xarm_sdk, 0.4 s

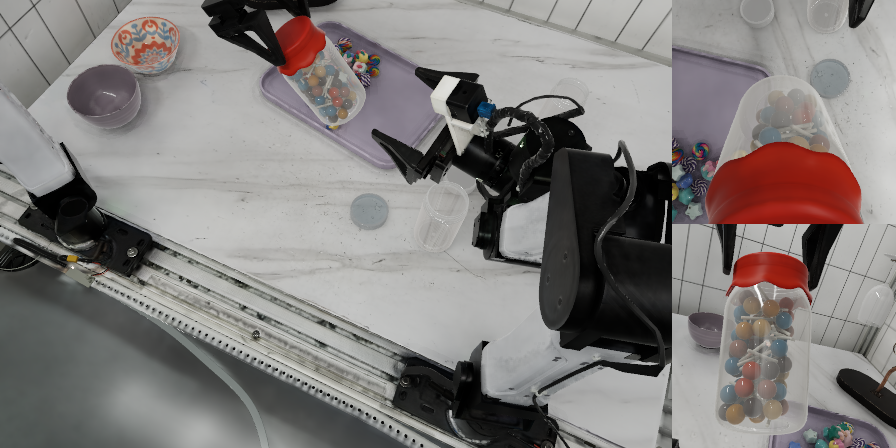R 265 -77 207, 18 98 8, 94 -19 27, 93. L 262 75 264, 9 -53 -84, -100 -6 -6, 69. Camera -134 -173 681, 41 19 -89, 42 -91 0
right.set_servo_cartesian([264.9, -77.2, 207.2, 74.1, -73.6, -174.9])
right.set_gripper_position(845)
left.set_servo_cartesian([262.4, 75.0, 264.3, -175.8, -32.1, -88.7])
left.set_gripper_position(625)

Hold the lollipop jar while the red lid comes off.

right.set_servo_cartesian([264.8, -77.2, 207.2, 74.0, -73.6, -174.9])
right.set_gripper_position(850)
left.set_servo_cartesian([265.4, 61.7, 285.9, -173.5, -38.1, -92.4])
left.set_gripper_position(526)
